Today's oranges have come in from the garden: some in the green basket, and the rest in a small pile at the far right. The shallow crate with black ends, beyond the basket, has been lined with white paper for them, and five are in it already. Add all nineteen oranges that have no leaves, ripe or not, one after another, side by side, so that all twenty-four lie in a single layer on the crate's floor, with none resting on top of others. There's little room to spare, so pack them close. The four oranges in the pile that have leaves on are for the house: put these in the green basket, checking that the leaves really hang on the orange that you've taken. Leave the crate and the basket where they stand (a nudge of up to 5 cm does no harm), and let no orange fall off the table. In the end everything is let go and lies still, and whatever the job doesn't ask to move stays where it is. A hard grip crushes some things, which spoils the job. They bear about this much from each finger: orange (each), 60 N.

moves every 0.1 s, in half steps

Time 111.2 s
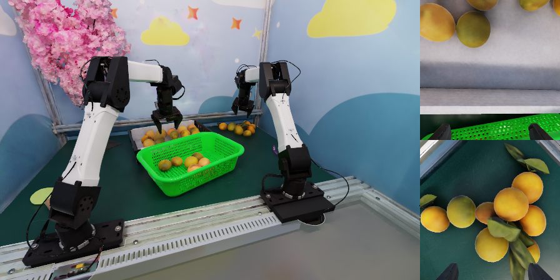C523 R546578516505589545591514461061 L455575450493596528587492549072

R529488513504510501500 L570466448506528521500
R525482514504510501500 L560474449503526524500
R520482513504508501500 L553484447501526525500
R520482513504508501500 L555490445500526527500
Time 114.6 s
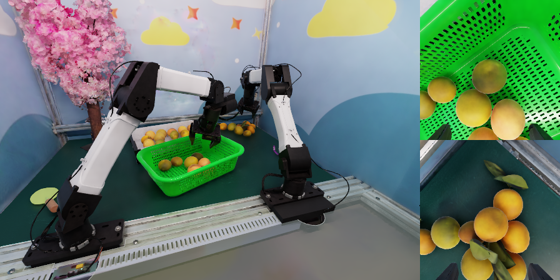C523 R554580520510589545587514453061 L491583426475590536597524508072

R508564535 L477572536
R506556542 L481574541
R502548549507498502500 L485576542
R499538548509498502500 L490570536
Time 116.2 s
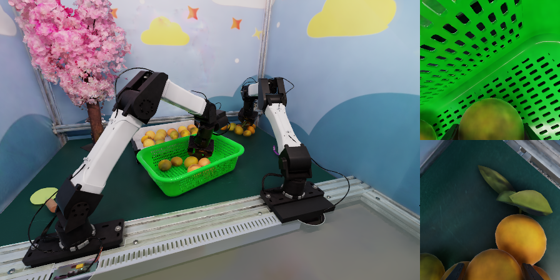C523 R556596530510588547587516453048 L486600434475589537597524507053

R499472488498498501490 L507468494498500499490
R501440481498500501495 L516434491499500498490
R502408472498500501495 L526404488499500498490
R494400458500496500495 L523386485501494496490
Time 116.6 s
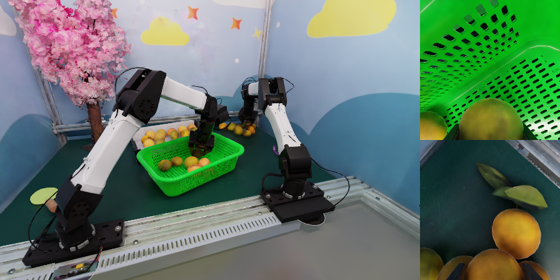C523 R557595528510589544587514453047 L487593435475589537597524507050

R484396451504492501505 L512384478500486494495
R477398450506490500500 L501400468497482497495
R470402448511486501500 L475408472496476495495
R455416444511482501500 L458412477498472494505
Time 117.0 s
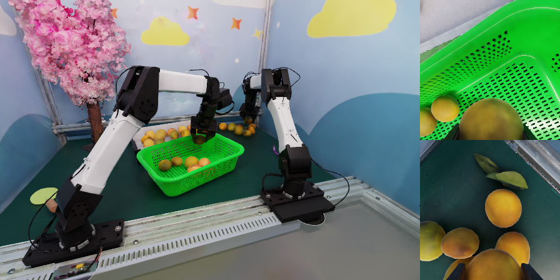C523 R556587519509590542589512456047 L488579434476589537597520514050

R457434452509484502500 L460436478498476494500
R452430458513482502500 L447428488502474491500
R452426458515480502500 L439416499508472485500
R449426440515478502500 L431402505513468482500
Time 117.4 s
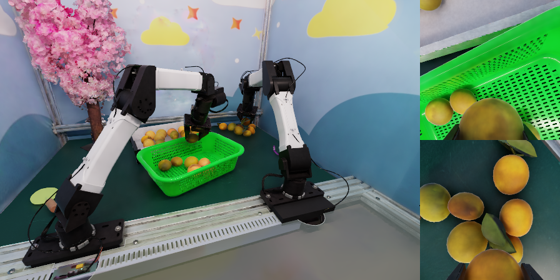C523 R550585509506591541593510464047 L480576434471590532594521525050

R442418438517474501500 L423396508515466481500
R438418439520472503500 L420408504514466483500
R441422440520472503500 L421426502512466484500
R443428440517472501500 L423442501510468485500
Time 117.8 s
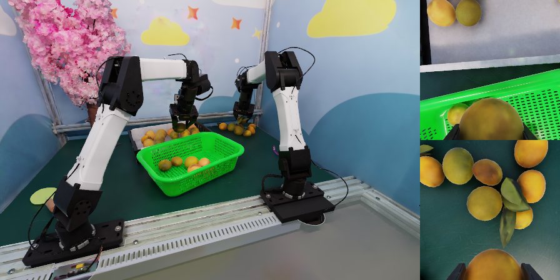C523 R541579498500590543597511477047 L466567438471590532590514542050

R444432437517470501500 L426448503509468487500
R444434435517470501500 L431450505511470486500
R443436433517470501500 L435454506511472488500
R443438433517470501500 L438458503509474489500
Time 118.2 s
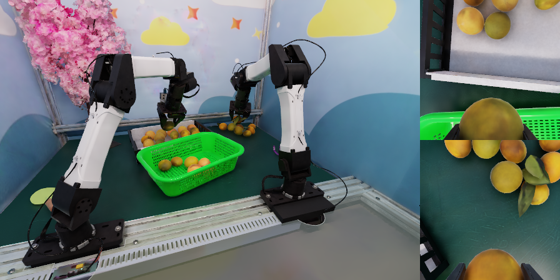C523 R533575487495589545599510493047 L454566441468591528582512555050

R443440433517468501500 L442462502509474489500
R445444431517468501500 L448472500507476490500
R446446428517470501500 L452478499505478490500
R446448428518470503500 L460484499506480492500
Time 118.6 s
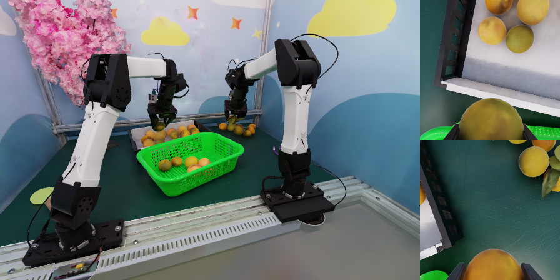C523 R525571475488588547599508509047 L444568442466591523576512564050

R446450428518470503500 L465488502508480491500
R448456430517472501500 L471494502508482491500
R448458430517474501500 L476496505508484491500
R448464428517474501500 L483496505508486493500
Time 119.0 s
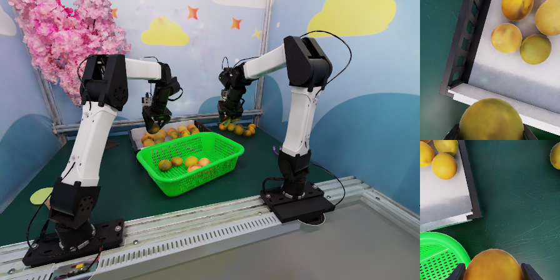C523 R516568463481586547596507526047 L438571443465592520570512570050

R452468428519476501500 L487496504507488494500
R455472430520478503500 L490498503507488494500
R455474432520480503500 L490500503505490494500
R456480434520482503500 L492504500505490494500
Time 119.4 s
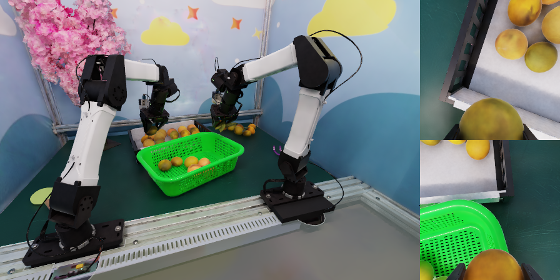C523 R508569450476585547591504540047 L435573444465592519567511573050

R458482441520486503500 L494504500505492494500
R472482460518492505500 L498500501505492496500
R479482471516498506500 L501492502505494496500
R483482476515500508500 L502488501505494496500
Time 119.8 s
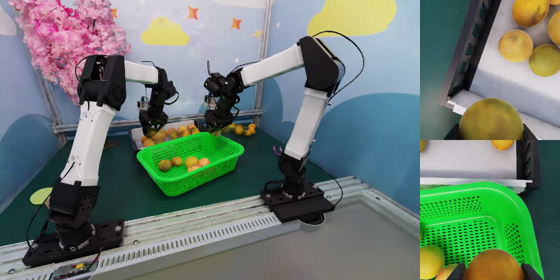C523 R502571441474583548587499549047 L434575444465592518566511574050

R480482475515500508500 L502490501505494496500
R481484476513500509500 L500490500505494496500
R488480487512502511500 L500490500503496497500
R491478492512504511500 L501492498503496497500
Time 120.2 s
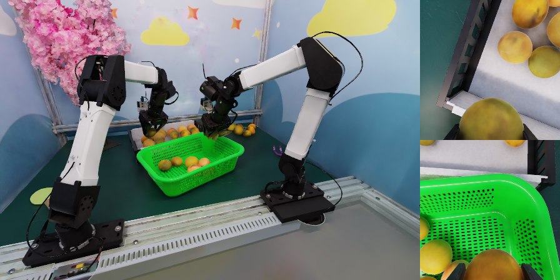C523 R499573437472583549586498552047 L434576444465592518566510575050

R493478492512504511500 L501490498
R491478490511502509500 L503492497
R490480488509502510500 L501490498
R491480490509502510500 L501490498
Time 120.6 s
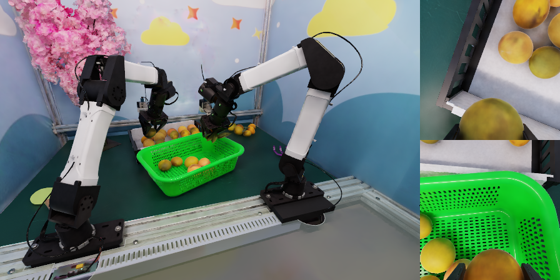C523 R498574435472582550585497553047 L434576444465592518565510575050

R491480492509504510500 L502490499
R494478495509504510500 L502490499
R498476499507506510500 L502490499
R501476502507506510500 L499490498
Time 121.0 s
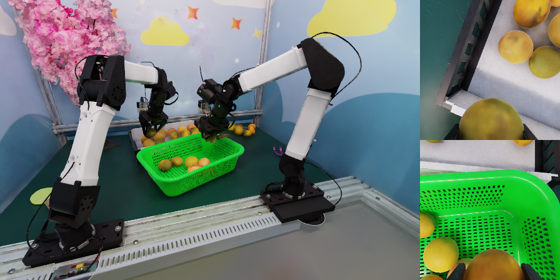C523 R497574434471582550585497553047 L434576444465592518564509576050

R501476502507504510500 L500490500
R501476502507504508500 L500490500
R501476502507504508500 L500490500
R499476502507504508500 L500490500
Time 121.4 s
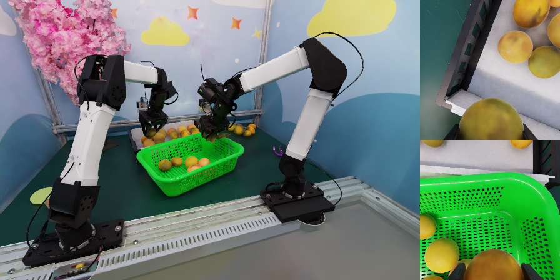C523 R497572434470580552585498552047 L434576444466592518564509576050

R498486501504502507500 L500492500
R500496500 L500496500
hold
hold
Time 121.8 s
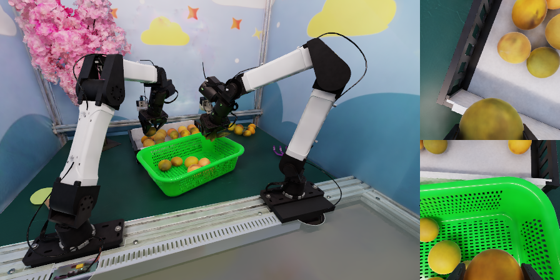C523 R497571434469579553586499552047 L434574444466592519564508576050

hold
hold
R487518520 L480520510494500500500
R476536538 L461540522488500501500
R468560549 L450562529482500501500
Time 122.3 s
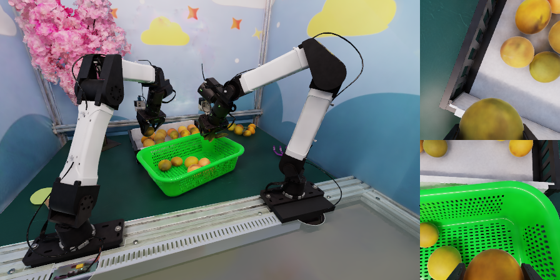C523 R495574437469578554586499551047 L431575446466592518563508577050

R467572551 L451584533476502503500
R470576542 L469602523473504501500
R474578533 L485604513475506501500
R481584520 L498592507481506499500
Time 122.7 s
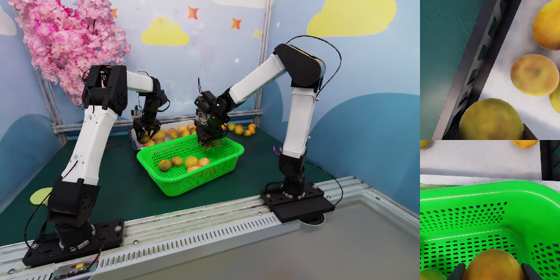C523 R493587442470579553586499550047 L424587449465593509562516577050

R483586513 L504584507489506499500
R486574508 L504578507494506500500
R486562510 L502580501494504500500
R486542510 L501570504494504500500
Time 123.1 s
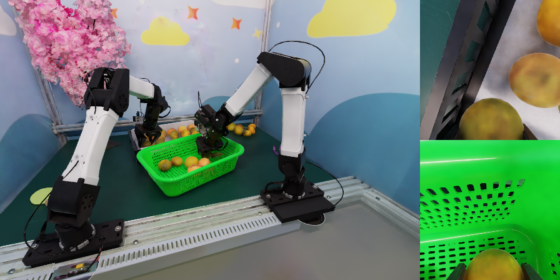C523 R492598443470579553586499551047 L425594449466594508563516576050

R486530510 L501560504494504502500
R492522507 L496546514494504502500
R495520504 L489538518492502502500
R498516501499498498517 L484534525490502503500
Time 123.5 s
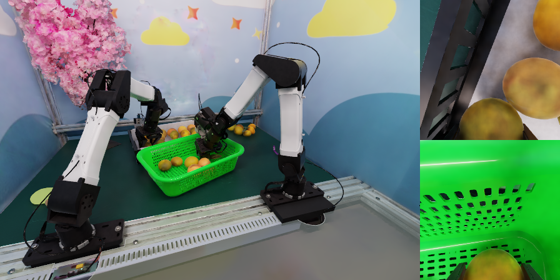C523 R491600444468577555586500551050 L424596451466594509563516576050

R500516500497498497517 L480526531492502502500
R504514499496498495511 L484528525492502502500
R506514498496498495500 L490536517492504502500
R506498492496498495500 L501542496490504503500
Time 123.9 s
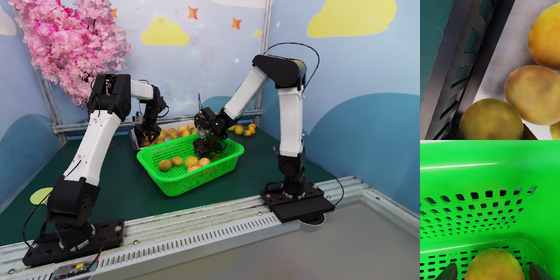C523 R490600444468577555586500551063 L422595454466594508563516576050

R509484489496498495500 L508542485492504502500
R515458479496498495500 L508542485492504502514
R517428474 L508536493496504499514
R515434479 L509520508499504498509
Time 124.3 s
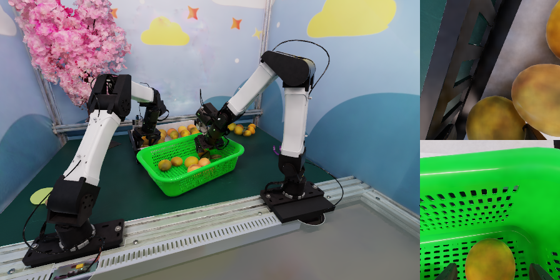C523 R492593442467577555586500551063 L422598452465594505563520575063

R517432480498498494500 L509516508
R524434483495498491500 L508514506
R530430483495498489500 L508512506
R537422500497496490512 L510500505
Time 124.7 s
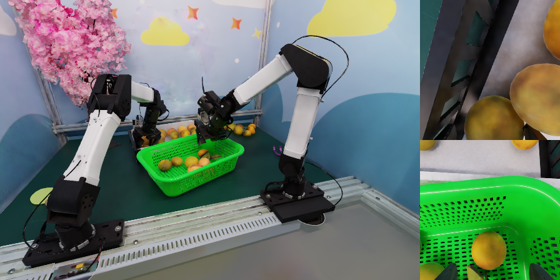C523 R494582440467577555586500552066 L422598452465594505563519575063

R546426514497494488512 L512486505
R541452513496494487507 L512484505
R542464523494492487500 L518460503
R542472530494490487500 L521444494
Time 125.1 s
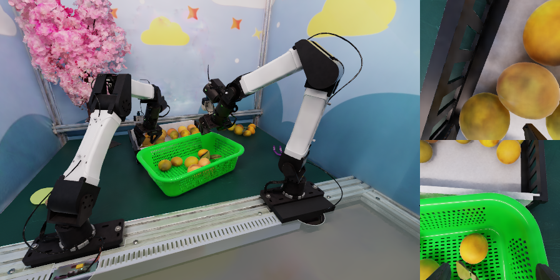C523 R500574445470578555586497552075 L424592455466594510564515575063

R533476526495490491500 L518452489492500502500
R528474533496490493500 L523456479496500499500
R525478535496488493500 L527466465496500499500
R521480536496488495500 L525462466498500499500
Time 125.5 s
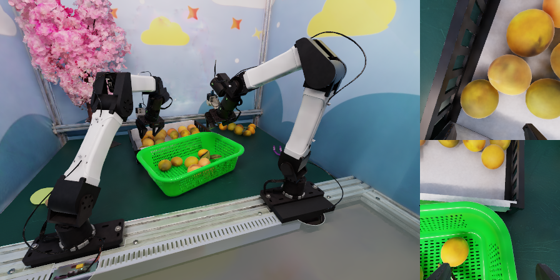C523 R506570452471578555585494552075 L427584455467594512565513575063

R527488550498488492500 L539442464503502497509
R528500554495486491500 L550430463507500494509
R532502566495486491500 L563440451506500492505
R531500570495486491500 L569454445502500493500
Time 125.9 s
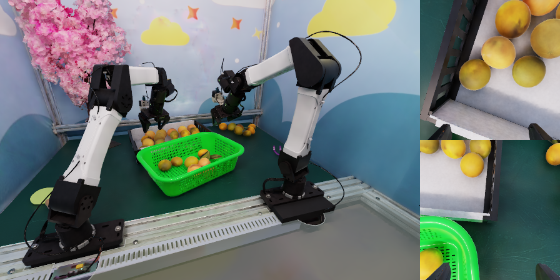C523 R513569463474579555585491552075 L436575451470594518568507573071

R527502571495484491500 L573472437500498492500
R524504570496482493500 L572482440498496492500
R526510569496482493500 L571492436496496493500
R528512569496482493500 L570494438498496492500
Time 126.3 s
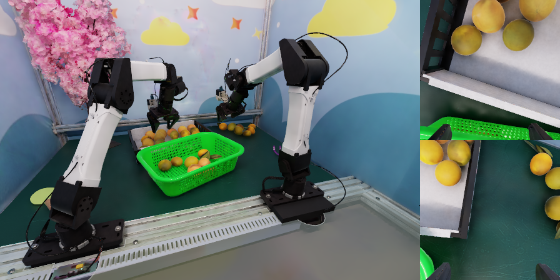C523 R519570476475580555583488555075 L448573443473594519569505572071

R524514570496484493500 L568498434496494493500
R524514570496484493500 L569498436498494492500
R524516570496484493500 L568500441500494492500
R526518569496484493500 L568504439500494494500
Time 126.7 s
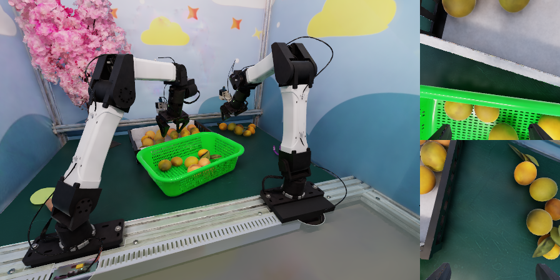C523 R524571489477580555580484557075 L460573434476595518570504571071

R526520569494484493500 L568506441502494493500
R526524569494484493500 L569508443504494493500
R528526567494486495500 L567510445504494493500
R527530565493486496500 L568510447506494492500
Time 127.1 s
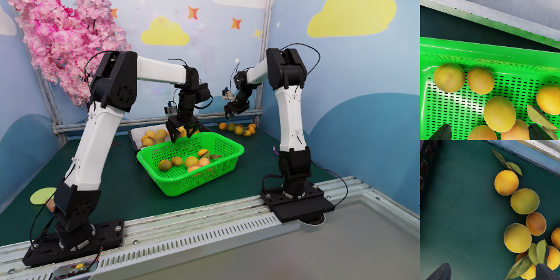C523 R530574503478581555578481560075 L472576425479596520571501570071

R529534564493486496500 L561510453506494492500
R526532561493486496500 L552508458504494493500
R517528537491488498500 L533504472503492495500
R514528527491490498500 L519500480503492495500
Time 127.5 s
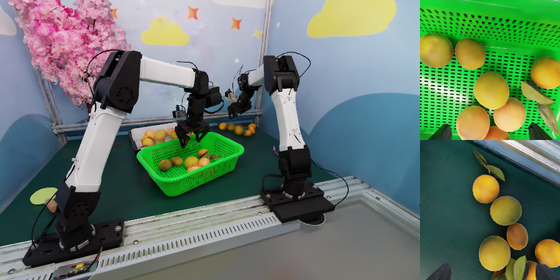C523 R535577513479581554576479561075 L481578419482596522571497570071

R511526522492490500500 L512500484501494498500
R510524526492490500500 L510502483
R512526521492492500500 L508500485
R508524512490492501500 L508500483
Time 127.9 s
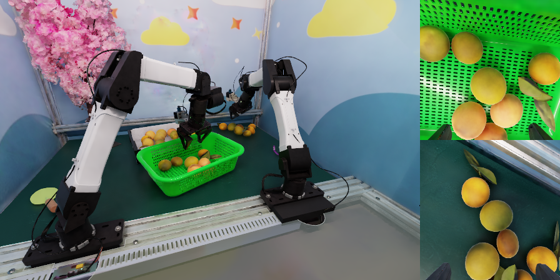C523 R537579519479581554575478563075 L483578418482596523570496571071

R506524507490494503500 L504500484
R504522505490494503500 L500500487
R504524505492494502500 L499500488
R504524507492494502500 L500500487
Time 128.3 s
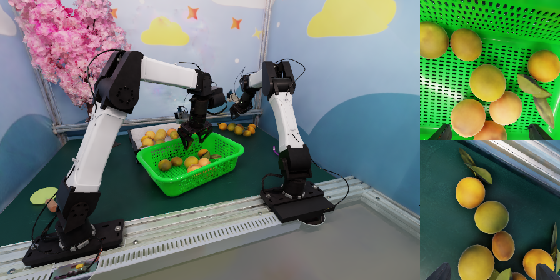C523 R538580521479582554574477563075 L484578418483596523570495571071

R504524507492494502500 L500502487
R504522507492494502500 L500502487
R502520501490494503500 L499502488
R501518496490494503500 L497502490
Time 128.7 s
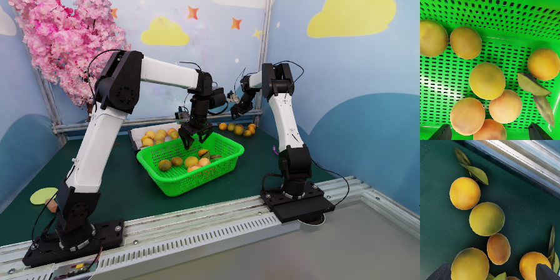C523 R539581523479582554574477563075 L484578418483596523570495572071

R498518492490494503500 L497502490
R497518490491494505500 L497502490
R496516493491496505500 L495502491
R498516492493496504500 L494502493
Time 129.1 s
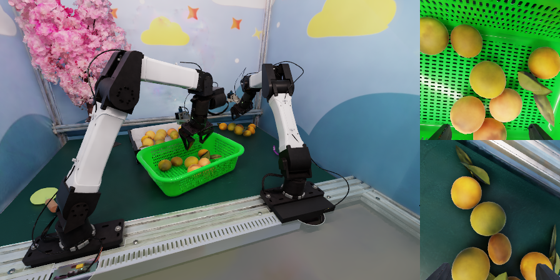C523 R539581523478582553573478564075 L484578417483596523569495572071

R498516494492496502500 L494502495
R498512494494498502500 L494500495
R499508496 L497500497
hold
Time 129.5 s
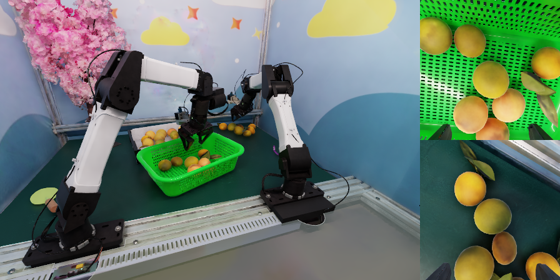C523 R539583522477584550573481566075 L484578416482596522569497572071

hold
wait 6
R490520517501506498500 L496528507
R480542533501510496500 L492556515
R477558544501514496500 L492570521
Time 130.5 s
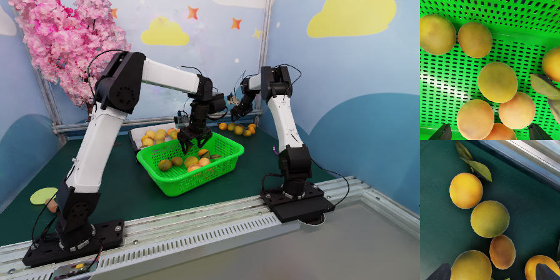C523 R539586524478584550574480564075 L482583415480596520569500572071

R477566544500516494500 L497568532505500494500
R477564542501512496500 L500570542507502494500
R478556548503510497500 L500578542507502494500
R484544544506508498500 L500576537505504496500
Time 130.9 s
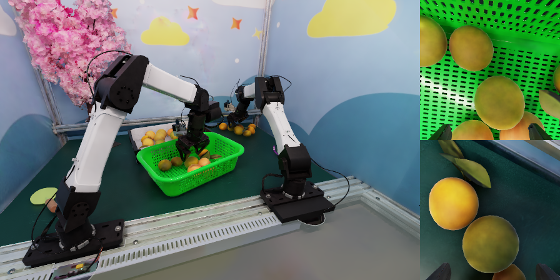C523 R536597531482585550576480561075 L480592418481596521568497573071

R488540537504506499500 L501572533
R488528524 L504558528
R489518520 L503548524
R490512509 L504536520
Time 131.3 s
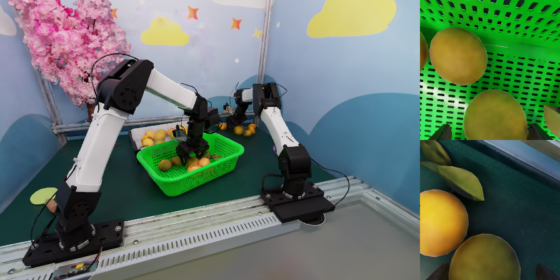C523 R535601535482584552577479561075 L480597420482596523569495573071

R495512504 L501532516
R496510501499502498495 L500528513498502501495
R496510499499504498495 L499526511499502502495
R496510499499504498490 L498526509497502503490
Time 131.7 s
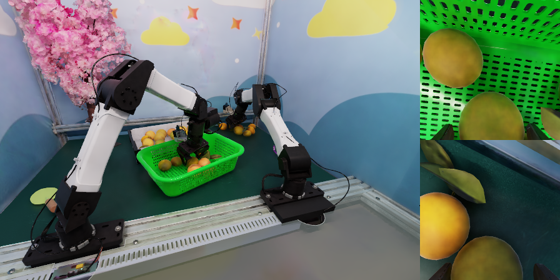C523 R534601535482584552577479561069 L480598421483596523569494572065

R498508501499504498490 L498526509497502503490
R500508500499502498490 L498520507499502502490
R502508501499502498490 L497508505498500501490
R503490495499502498490 L499486502500500500490
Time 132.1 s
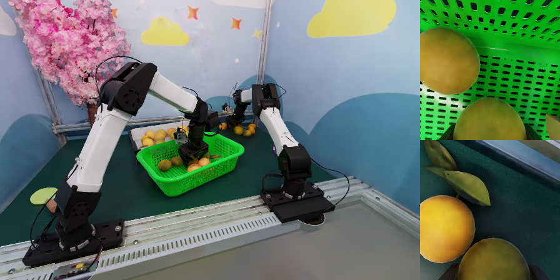C523 R533601535482584551577480561058 L481601421483596523569496572056

R501472489499502498490 L499468498500500500490
R503442480499502498490 L501434496500500500490
R502410470499502498490 L502402491500500500495
R492390452499498498495 L504370491501504498495
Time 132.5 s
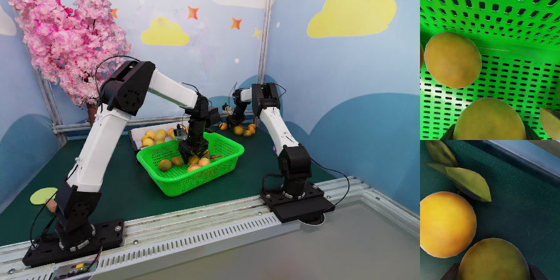C523 R534600533484585550577480560055 L481595422482596521569498572055

R481370441500494500495 L499348484501508496495
R464372442504492501495 L485346485498512494505
R453386447507490502505 L474350489498514492500
R453412451505490503500 L466372491498512494500
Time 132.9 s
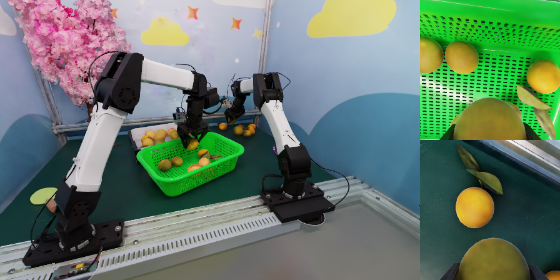C523 R530588525484586549576479562055 L480578423485597521573496569055

R448430444501488504500 L452394499496512495500
R447432438501488502500 L445406505496516495500
R441426432501488502500 L437416518498518492500
R432416432505486503500 L431420528499520490500
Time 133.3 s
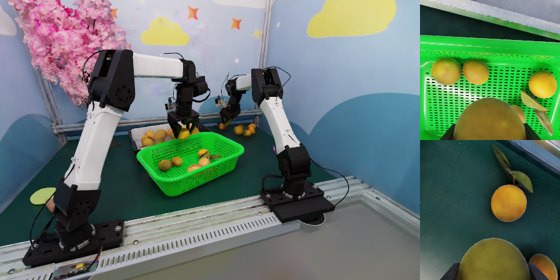C523 R522586517483588544572481567055 L471570427487598517576499565055

R429412433506486505500 L432430532501520489500
R432418432506486505500 L435438535503522489500
R435426433504486505500 L440454536503524489500
R436434431503486503500 L442466538503524489500
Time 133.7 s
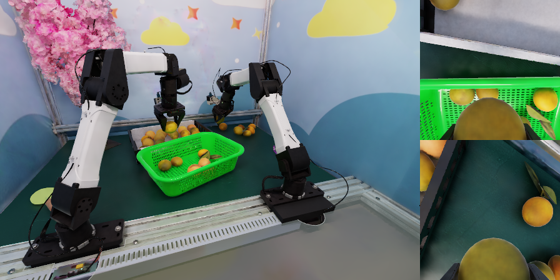C523 R511580508479588543566481572055 L458566434492599515580497561055

R436436431501486504500 L445480541503524489500
R436436429502486506500 L448492544503524489500
R435438427502486506500 L456506544504522491500
R437440427502486506500 L463516544504520491500
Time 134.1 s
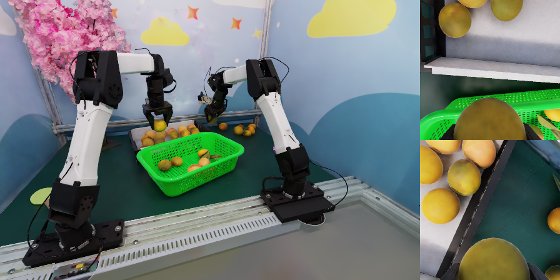C523 R500578498476589539561482577055 L446568439496599512584496555055

R435442427502486506500 L475518543506518492500
R435446427502486506500 L480518539508516491500
R437452427502488506500 L485516535508514493500
R440456428502488506500 L490516530508512493500
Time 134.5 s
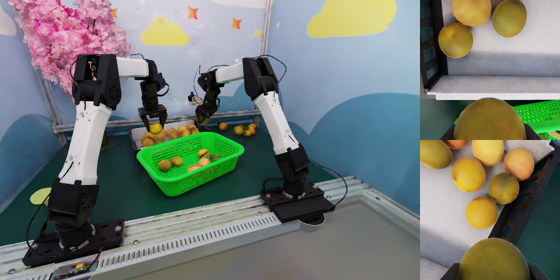C523 R488577488473589536555483582055 L440572444499599513586494550055

R462456447504492505500 L498510521507510494500
R468458453504494505500 L503508516505508494500
R471460458504496507500 L504504513505506496500
R469460459504496507500 L503504512505504496500
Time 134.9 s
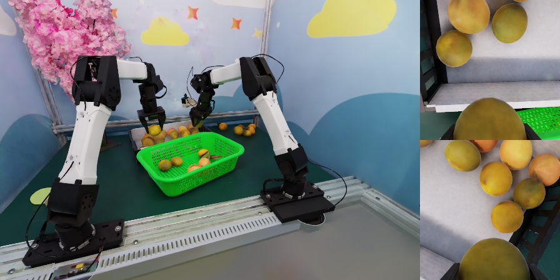C523 R482578482473590534552484584055 L439575446501599513588493547055

R473458466507496508500 L503502512505502496500
R473456470507496508500 L505500509505502496500
R479456477507496510500 L505498509505502496500
R482454480507496510500 L507496508505502496500
